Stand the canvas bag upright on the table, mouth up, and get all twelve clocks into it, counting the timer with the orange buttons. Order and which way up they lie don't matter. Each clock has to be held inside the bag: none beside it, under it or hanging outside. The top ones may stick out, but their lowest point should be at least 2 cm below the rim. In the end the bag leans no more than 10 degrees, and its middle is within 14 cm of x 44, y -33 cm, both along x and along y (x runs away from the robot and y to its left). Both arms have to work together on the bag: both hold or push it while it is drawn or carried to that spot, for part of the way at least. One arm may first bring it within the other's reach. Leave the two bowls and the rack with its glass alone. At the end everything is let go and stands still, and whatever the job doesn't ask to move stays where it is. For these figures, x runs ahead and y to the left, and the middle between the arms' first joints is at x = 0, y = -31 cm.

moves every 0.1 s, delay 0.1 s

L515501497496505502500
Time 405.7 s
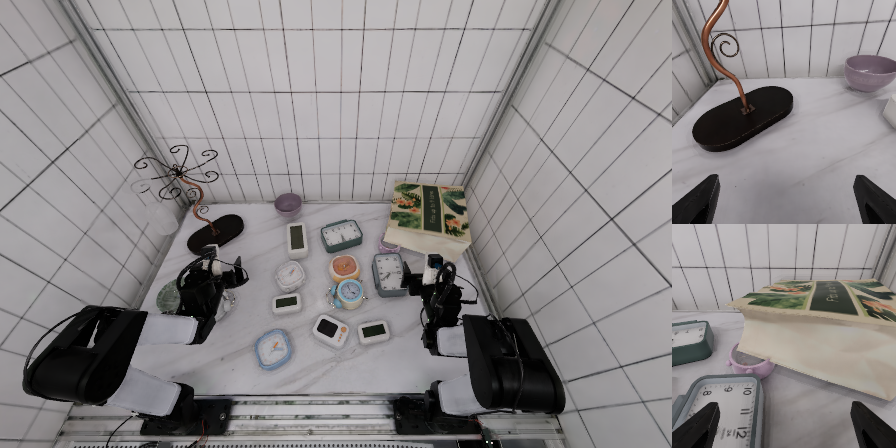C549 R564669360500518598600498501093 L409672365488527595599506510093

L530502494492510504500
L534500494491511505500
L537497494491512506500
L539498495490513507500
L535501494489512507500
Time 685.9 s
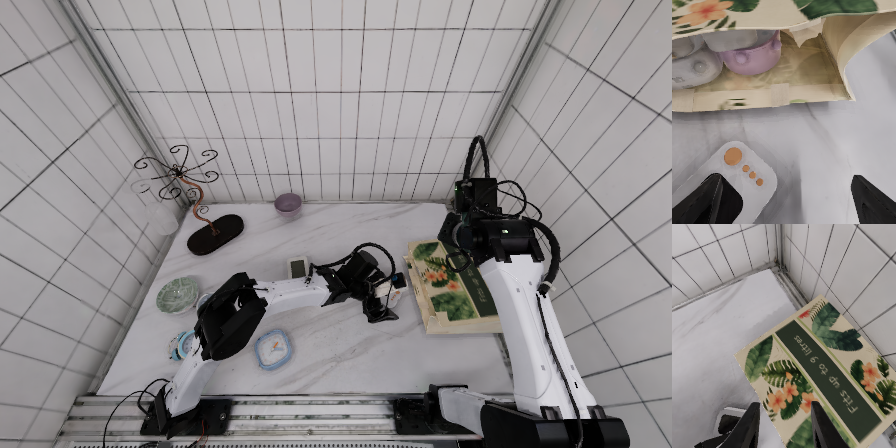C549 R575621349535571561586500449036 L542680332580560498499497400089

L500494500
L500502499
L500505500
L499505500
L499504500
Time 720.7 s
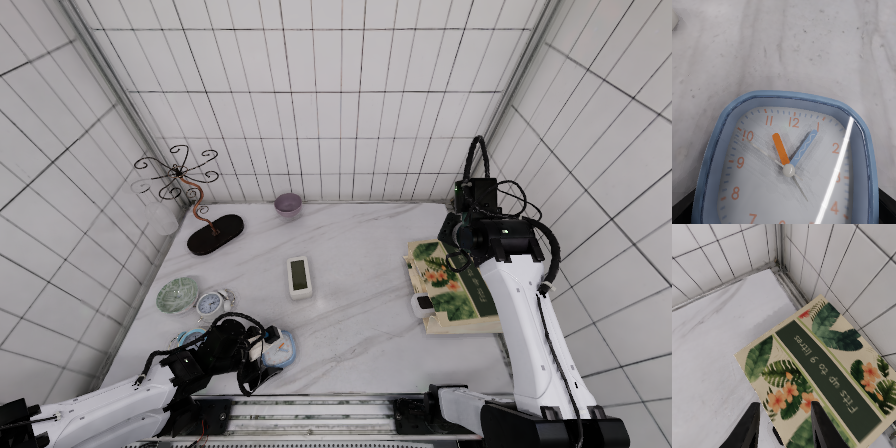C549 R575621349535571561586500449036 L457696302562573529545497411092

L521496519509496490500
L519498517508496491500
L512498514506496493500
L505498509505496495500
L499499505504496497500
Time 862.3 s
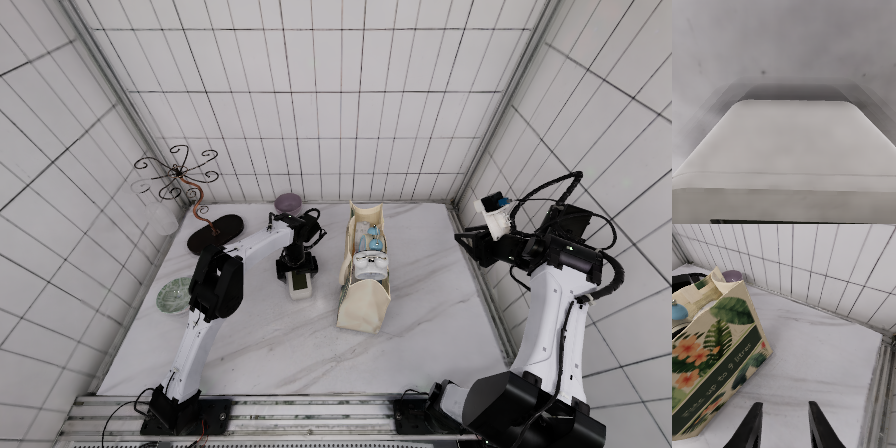C549 R574621350457551575587502549032 L467697360499599490598503520077

L502499503501500499488
L501499502501500499488
L501499502501500500488
L501499502501500500494
L501499502501500500494
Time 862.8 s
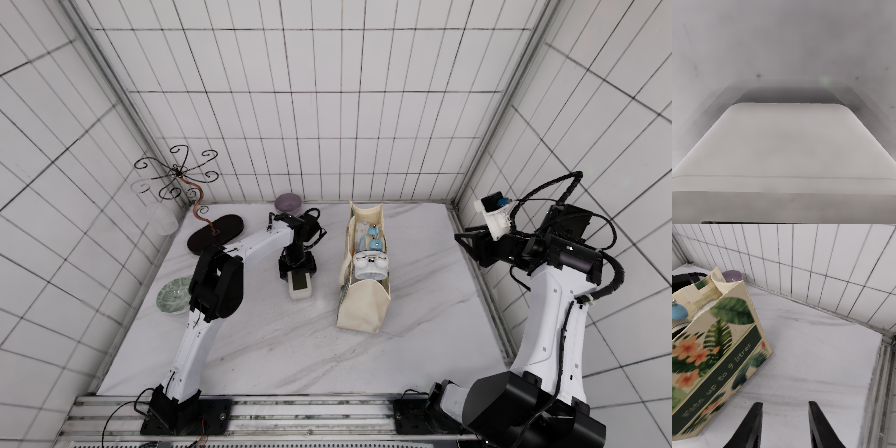C549 R574621350457551575587502549032 L467697360500599490598502520068

L501499502500500499494
L501499501500500499504
hold
hold
hold
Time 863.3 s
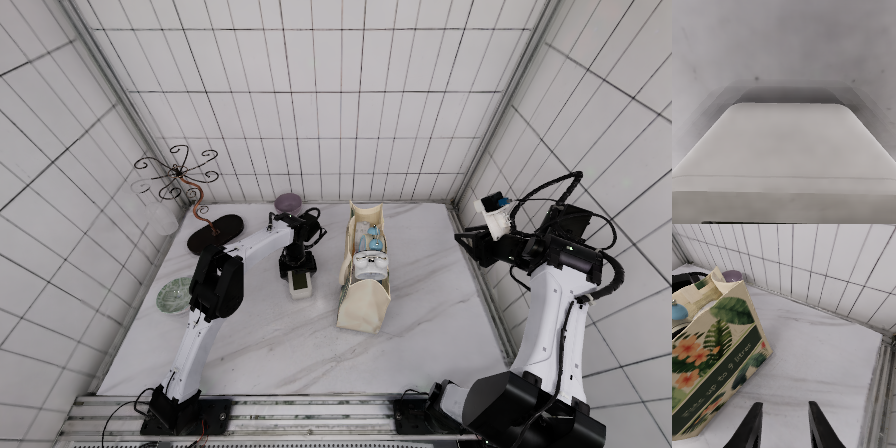C549 R574621350457551575587502549032 L467697360500600490598502520068

L500488500
L500477500
L500467500
L498463496
L495474492497500502500
L493487489496500503500
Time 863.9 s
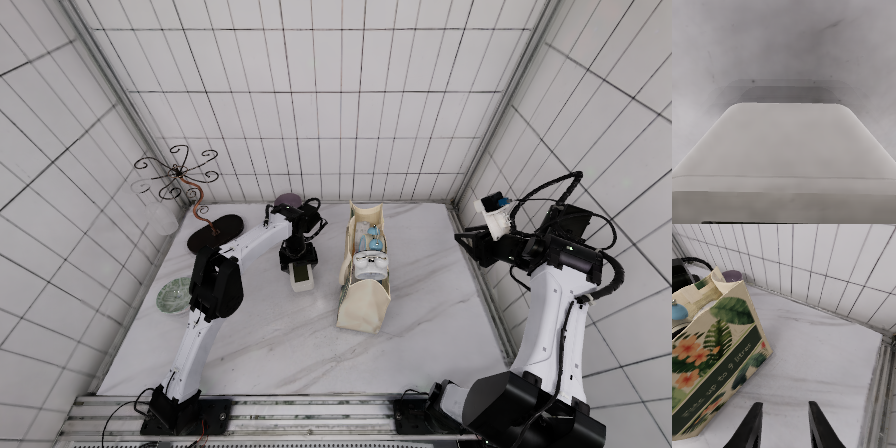C549 R574621350457551575587502549032 L469688364503600494598498521068

L493496488495500503500
L495497490496500502500
L496497493497500502500
L496497494
L497497495
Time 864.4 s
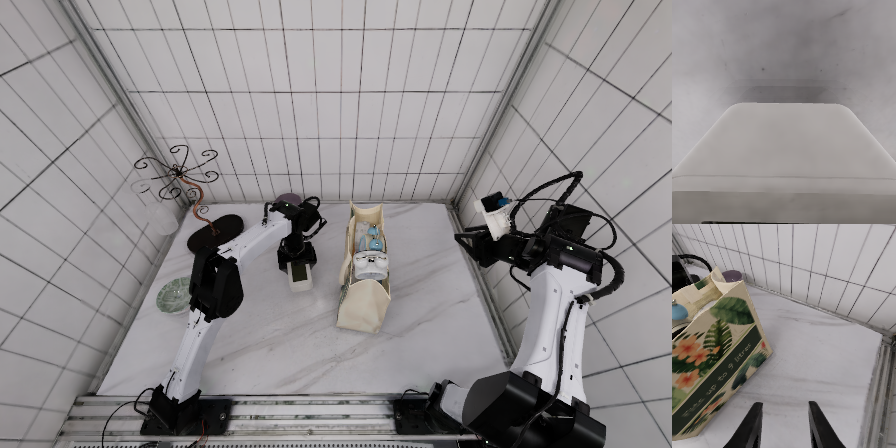C549 R574621350457551575587502549032 L468686362501600491598501521068

L499498497
L500499499
hold
hold
hold
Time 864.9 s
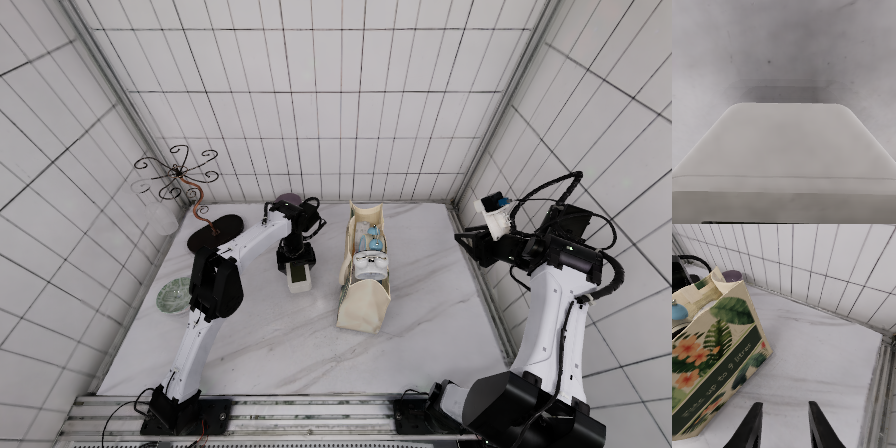C549 R574621350457551575587502549032 L467686361500599490598502521068

hold
L505488503506505496500
L509478505511510492500
L512467507517514489500
L515453511521516486500
L519445515525517484500
L522445517525518483500
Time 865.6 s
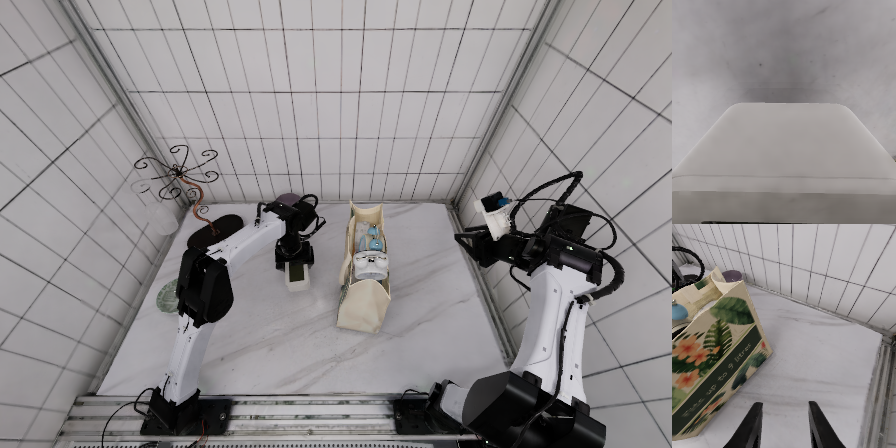C549 R574621350457551575587502549032 L469678362508600502599492510068

L523450514524519484500
L523453513523520484500
L523453512524520484500
L524449513525520484500
L524445515526520483500
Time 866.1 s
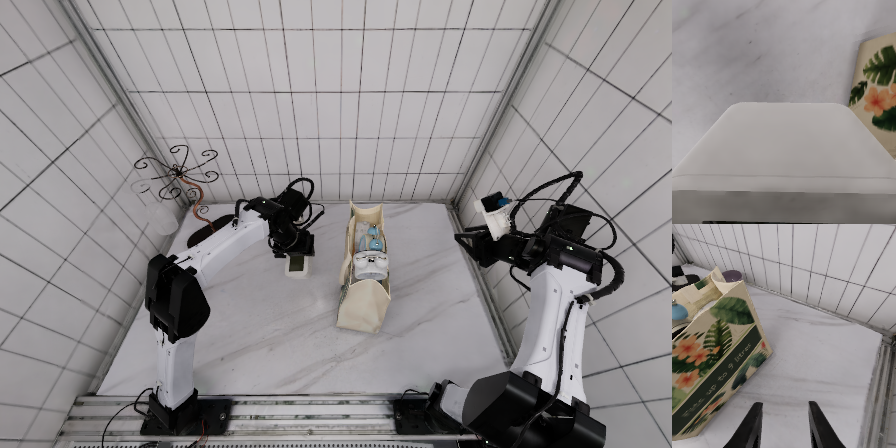C549 R574621350457551575587502549032 L473666364524596518597478489068

L525442516526520482500
L524442515526520482500
L524442513527520482500
L522441514527519482500
L521439514528519482500
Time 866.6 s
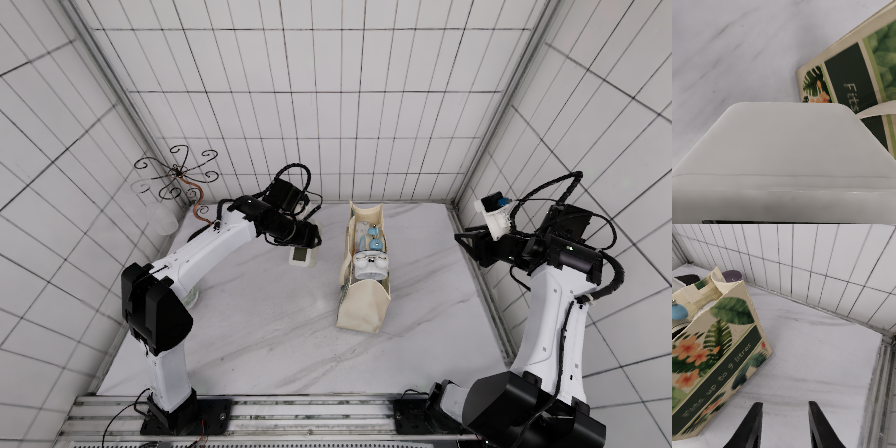C549 R574621350457551575587502549032 L480652367546584531586467462068

L522437515529519481500
L521436513529520481500
L522436512530520481500
L522434511530520481500
L521434509531520480500
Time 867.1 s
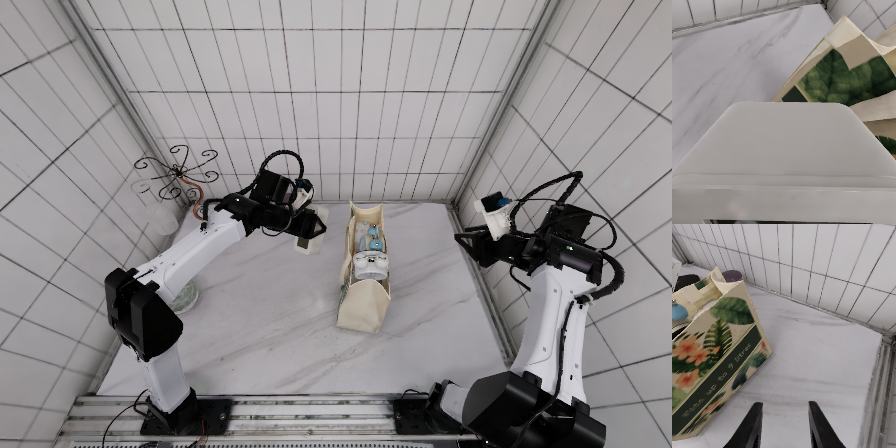C549 R574621350457551575587502549032 L485640371563569536573464442068

L521432508531520480500
L520431507532521480500
L520431506532521480500
L520432506533521479500
L520433506533521479500
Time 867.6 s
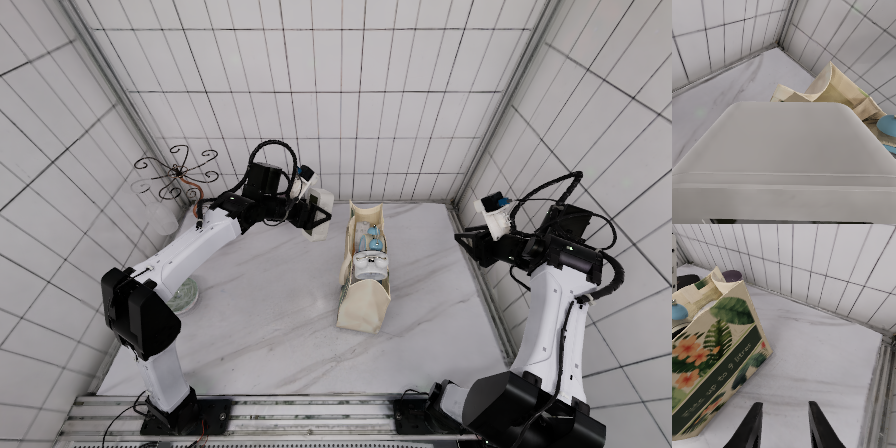C549 R574621350457551575587502549032 L491627375582547534552468421068

L520437506534521479500
L520442507533520480500
L524449504532521481500
L529452501531522482500
L536459494526521485500
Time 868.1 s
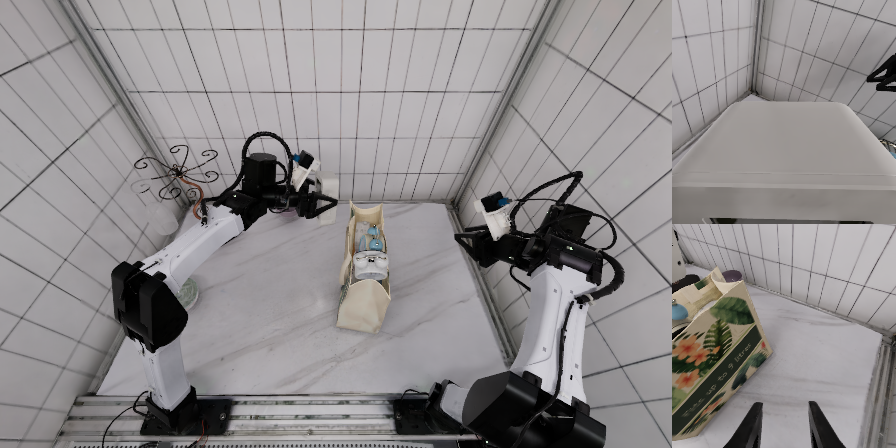C549 R574621350457551575587502549032 L498616379594522524529480406068

L542466487522519488500
L532471485517515491500
L533476482514513492500
L529479485513512493500
L527481489512510494500
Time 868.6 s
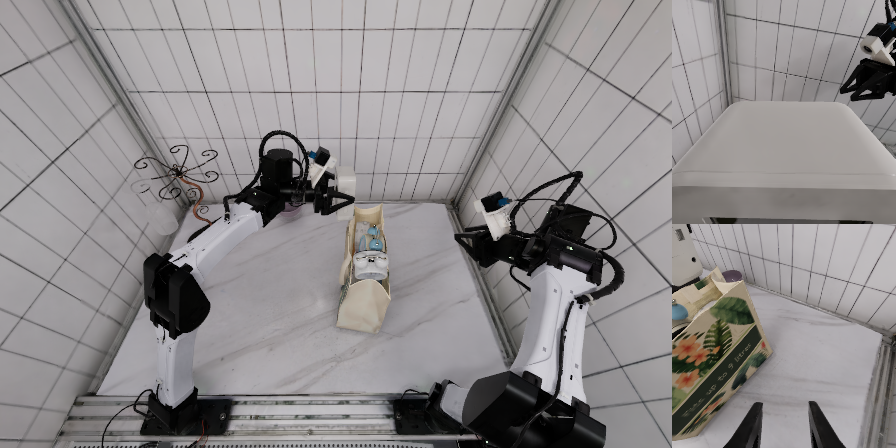C549 R574621350457551575587502549032 L510613377598514512514486402068

L520483491511508494500
L517486490510507495500
L515486490509507495500
L516485491509507495500
L516486491509506495500
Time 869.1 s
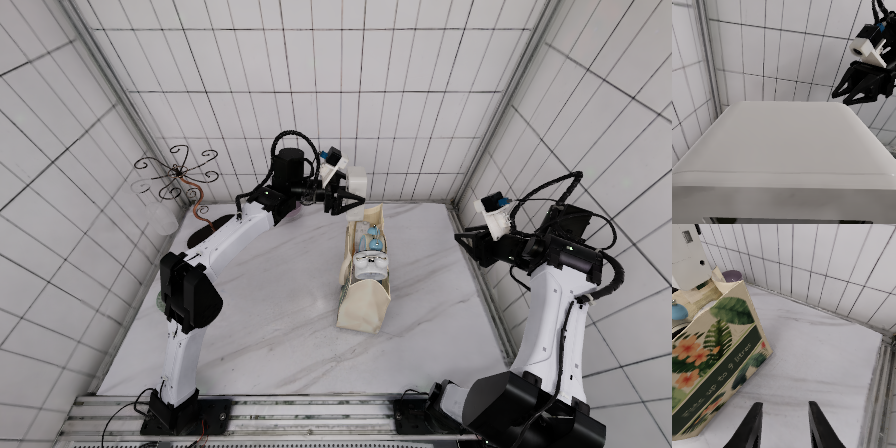C549 R574621350457551575587502549032 L517612375599512505507489401068

L514488491508506496500
L513488491508506496500
L513487492509506496500
L512488492509505496500
L510488492508505495500
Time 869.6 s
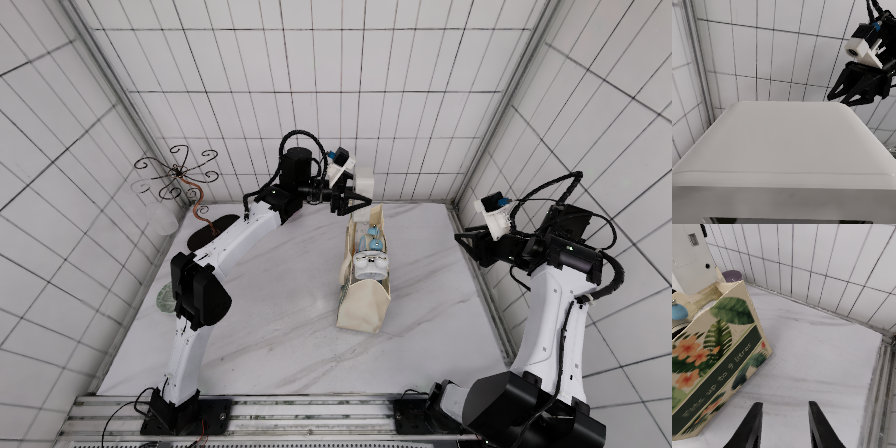C549 R574621350457551575587502549032 L520612374599512502503488401068

L507488492508504495500
L505487494508504495500
L504487495509503495500
L504487495509503495500
L504487495508503495500
L504487495508503495500
L503489496507502496500
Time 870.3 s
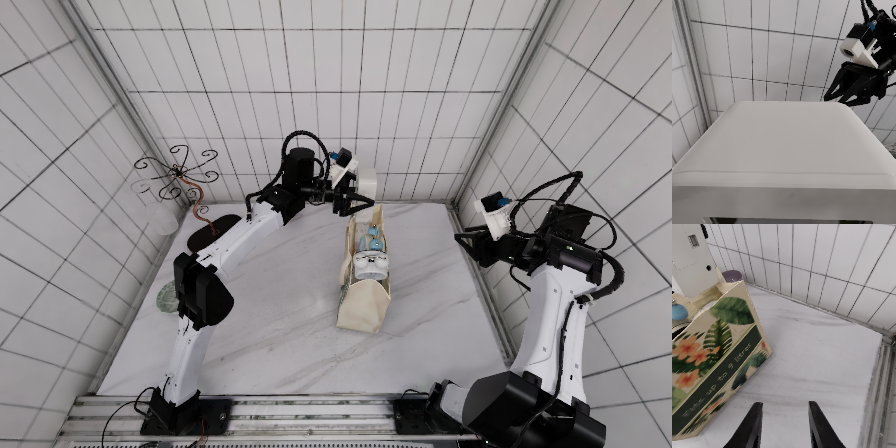C549 R574621350457551575587502549032 L522611373599511500501490401068

L502492498506501497500
L501495500504500498500
L500498501
hold
hold
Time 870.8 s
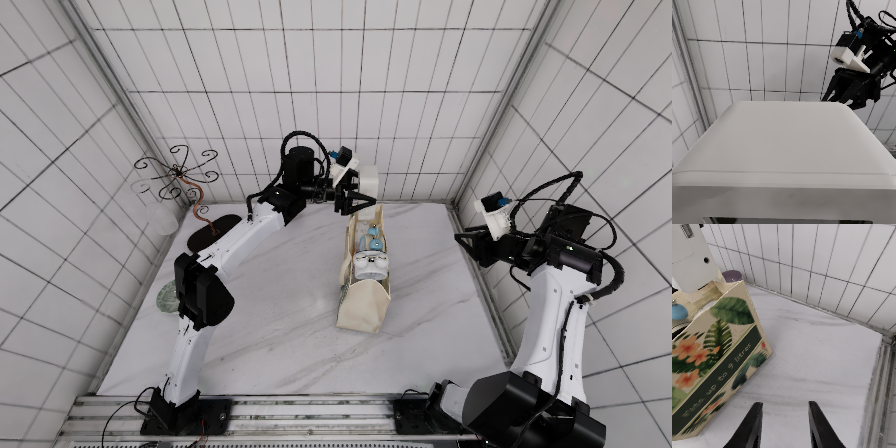C549 R574621350457551575587502549032 L523609372600507499499497400068

L499502501
L499503501
L499503501
L499502501
hold
hold
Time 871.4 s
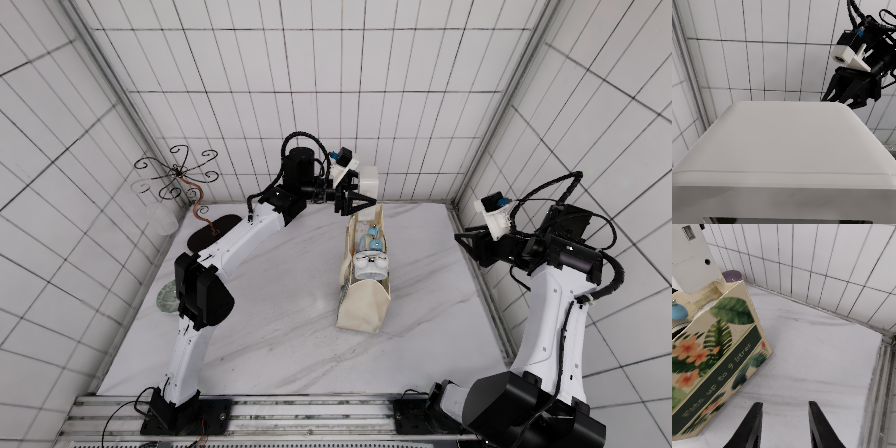C549 R574621350457551575587502549032 L523609372600508499499496400068

hold
L499504498501500500500
L498508495502500500500
L498512494504500499500
L496504492506499498500
L496500495508498497500
L496491495510498496500
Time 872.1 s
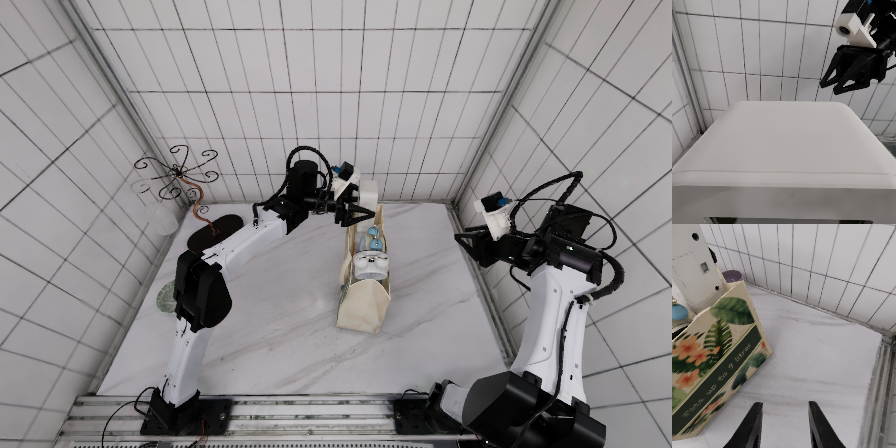C549 R574621350457551575587502549032 L523620371599510497498493400068

L496488496509498496500
L497491497507498497500
L498494497506498498500
L498496497506499499500
L499499497505499499500
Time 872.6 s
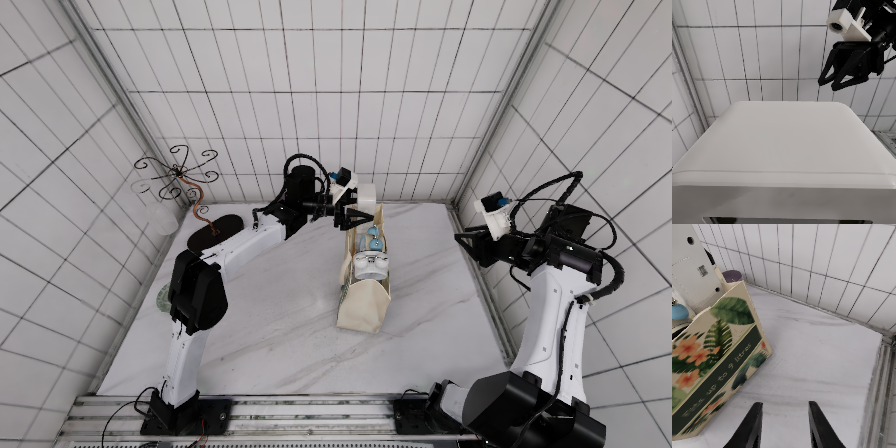C549 R574621350457551575587502549032 L523621370600507497497502400068

L499501497504499500500
L499504497503498500500
L499504497
L499503498
L500503499
